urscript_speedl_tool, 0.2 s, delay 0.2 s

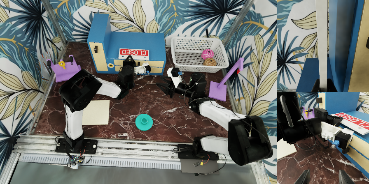R 125 657 462, -85 18 50, 51 0 86, 40. L -32 669 628, 1 2 100, -3 100 -2, 7. Camera 848, 2 86 52, 100 -2 0

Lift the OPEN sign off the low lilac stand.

speedl(in_tool([0.000, 0.000, 0.000, 0.00, 0.00, 0.00]), a=5) # right
rq_move(141) # right
speedl(in_tool([0.001, 0.000, 0.003, 0.00, 0.00, 0.00]), a=5) # left
rq_move(255) # left
